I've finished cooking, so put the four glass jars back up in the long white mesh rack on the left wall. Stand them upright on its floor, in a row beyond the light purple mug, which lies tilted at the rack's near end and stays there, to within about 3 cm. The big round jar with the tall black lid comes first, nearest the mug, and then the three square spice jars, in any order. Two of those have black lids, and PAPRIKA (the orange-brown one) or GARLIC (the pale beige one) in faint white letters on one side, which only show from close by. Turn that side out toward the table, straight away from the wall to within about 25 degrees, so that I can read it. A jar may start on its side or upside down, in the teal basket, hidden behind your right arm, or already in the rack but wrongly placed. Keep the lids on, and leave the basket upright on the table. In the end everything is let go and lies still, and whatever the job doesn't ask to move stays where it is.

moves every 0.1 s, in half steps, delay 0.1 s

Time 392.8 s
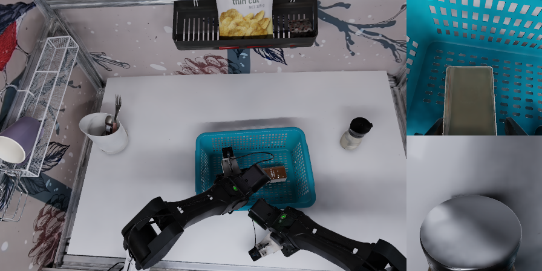C562 R538764288511599508452498588043 L501757340493579561598495517042

R500500500500500500460 L485518491496500506460
R500500500500500500460 L487518491494500506460
L487518491494500504460
R506490494498500496490 L483510487493500509490
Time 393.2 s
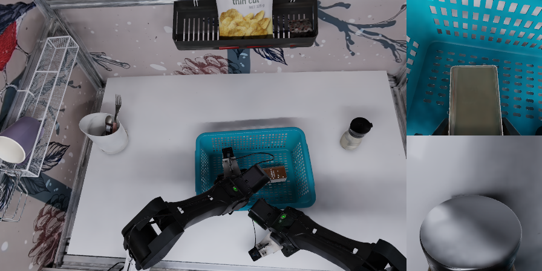C562 R538764288511599508452498588043 L501757340493579561598495517042

R511480487496500494490 L479502485491500511490
R511460487496500494490 L479482485491500509490
R511440489496500494490 L479460485491500509490
R498432502502500500490 L485450491492500507490
R485432513509500507490 L494440496498500500490
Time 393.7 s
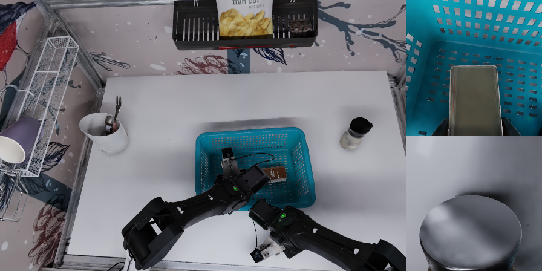C562 R540761286515599505452502588043 L499757339490580559598500517043

R487450511509500507490 L502440502
R494466506504500504490 L509442507503500492490
R496474504 L513442509505500490490
R494474504 L515442511507500487490
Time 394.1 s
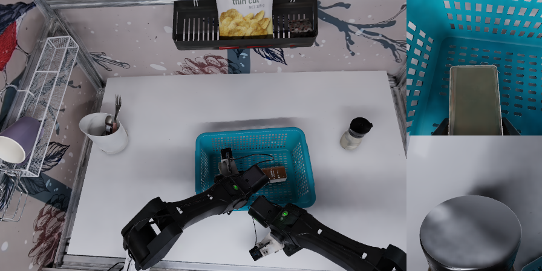C562 R539758287513599507452500588043 L497757338487581557598504517043

R492474505504500504490 L515444513507500487490
R492474507504500504490 L515444513507500487490
R494478506504500504490 L517446515509500487490
R496484502 L517454515509500487490
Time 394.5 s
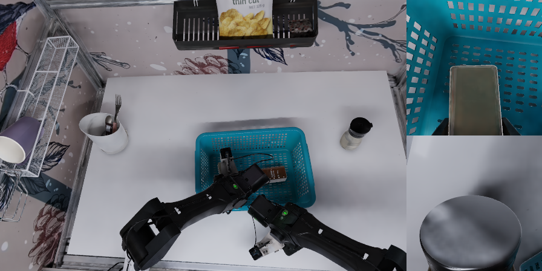C562 R539756287512599507452500588043 L497755338487582556598503517043

R500492500 L511472511507500491490
L504494506
L502506502
L502506502
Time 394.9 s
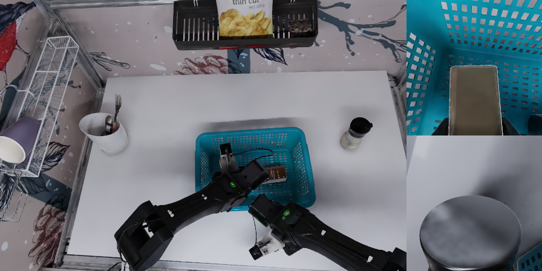C562 R539754287512599508452499588043 L499749339491580559598498517043

L502508502
L500508500
L500508500
L498508498
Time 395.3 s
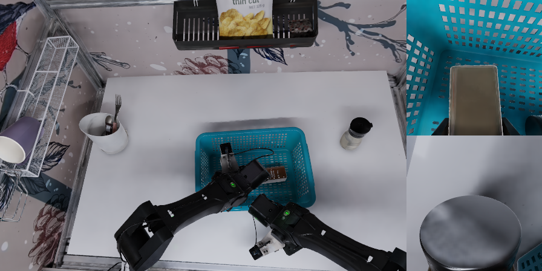C562 R539754287512599508453499588043 L499749340492580560598497517043

L496508498
L496508498
L496508498
L504496502497498492490
L512484503497496482490
L521456515498494468490
L530426524501492454490
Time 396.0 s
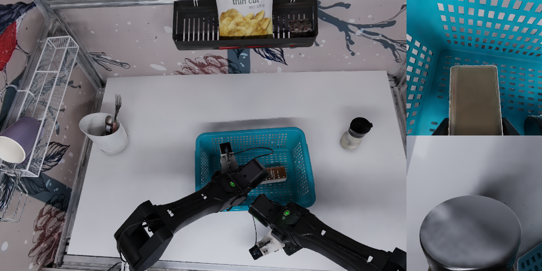C562 R539754287512599508453499588043 L500749340494581558598494518043

L534392532504490444490
L539364539508488435490
L537354540508488433490
L530360536506490435490
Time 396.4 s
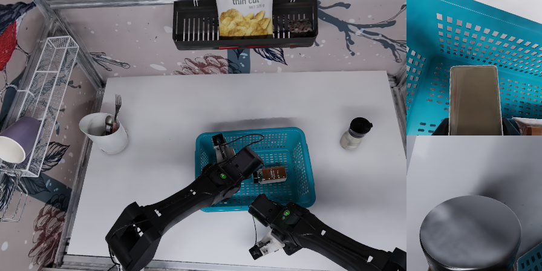C562 R539754287512599508453499588043 L501737345509580559593472524043

L522368533504490438490
L518372529502492438490
L512370529500492438490
L508364528500494436490
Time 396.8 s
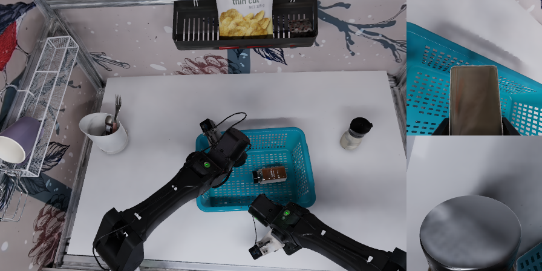C562 R539754288511599508453498588043 L501722352524576560581450531043

L500364528498494434490
L496368526496494434490
L488380527492496436490
L484388529490496437490
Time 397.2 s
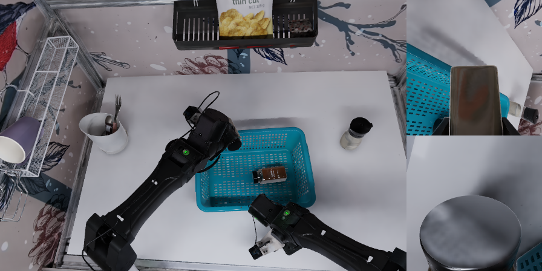C562 R539754288511599508453498588043 L496709359538570561562432539042

L478408528484496439490
L474420528482494441490
L472444528476494445490
L472468528473494450490
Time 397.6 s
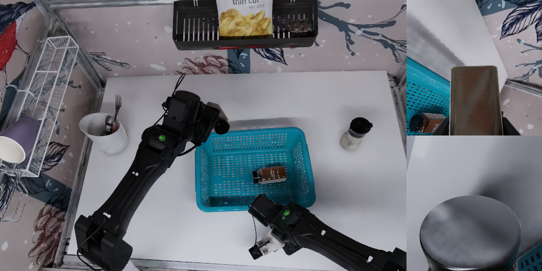C562 R539754288511599508453498588043 L488702365547565559544424549042

L472496528467496454490
L472522528463496458490
L474538524459496461490
L473540520459494463490
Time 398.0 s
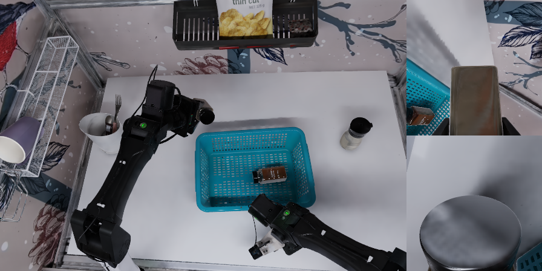C562 R539754288511599508453498588043 L476706372553567552523429567042

L477540514459494463490
L477540510461494463490
L494518502474498468490
L496522498472498470490
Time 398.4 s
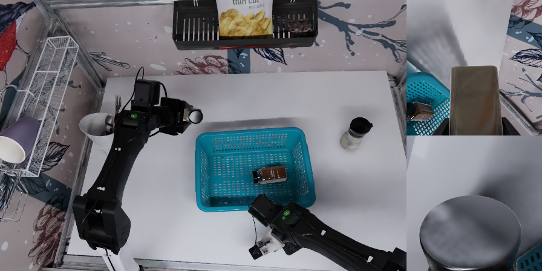C562 R539754288511599508453498588043 L467717375557570544510442581042

L494530496468496468490
L484548497462494467490
L472562498460490469490
L484538497470494474490
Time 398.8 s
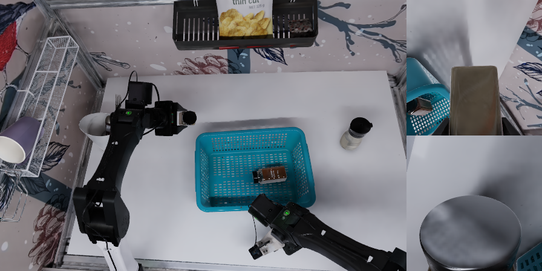C562 R539754288511599508453498588043 L463724376560571537501453588042

L493536486470494472490
L497542478464494468490
L492558470456492465490
L486574465447488463490
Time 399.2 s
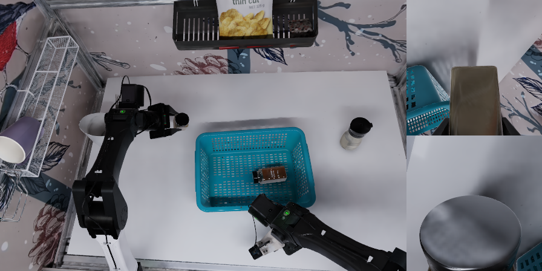C562 R539754288511599508453498588043 L457733376563571532491466594042

L483576459445488464490
L489566457447488463490
L504542466462492467490
L512524475472494472490
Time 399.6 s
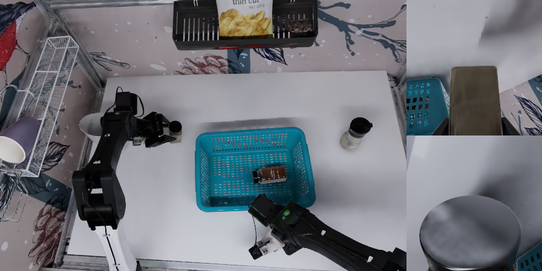C562 R539754288511599508453498588043 L450745373566571524481485597042

L519520483484498475490
L521526489489500479490
L519536487489502481490
L519540487489500481490
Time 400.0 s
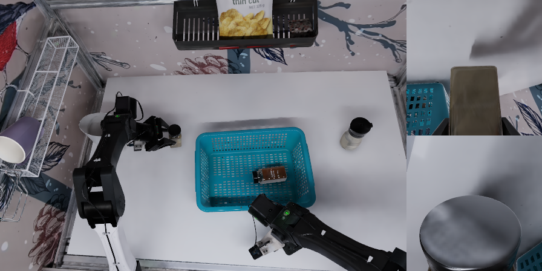C562 R539754288511599508453498588043 L450750371568571521479491597042

L519530485489500481490
L519520485489500481490
L517510487489500483490
L517510483487500483490
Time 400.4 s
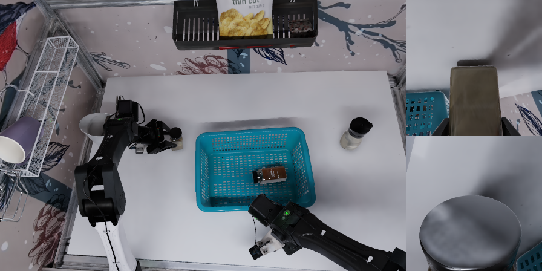C562 R539754288511599508453498588043 L450753371568570521479491597042

L517510481487500483531
L517510481485502485531
L517510481487500485527
L515510481485500485500
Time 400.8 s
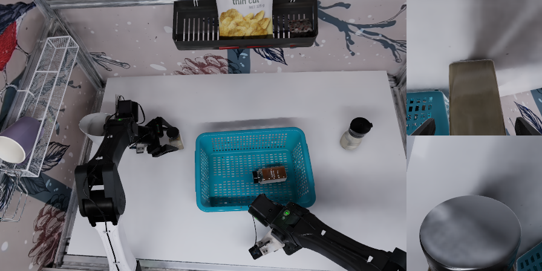C562 R539754288511599508453498588043 L451753372570568522479491597072

L513510481485500487500
L509510485487500491500
L505504488492500495500
L495490484494502498500
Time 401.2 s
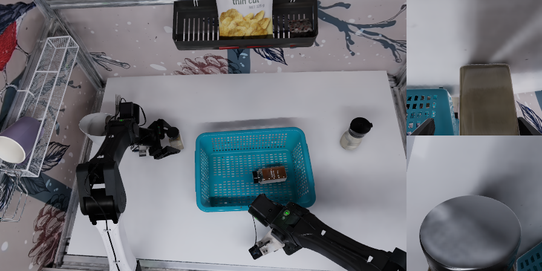C562 R539754288511599508453498588043 L452755370573566518479498598072

L486478477494504498500
L470458478
L457438481
L458430497506502504500
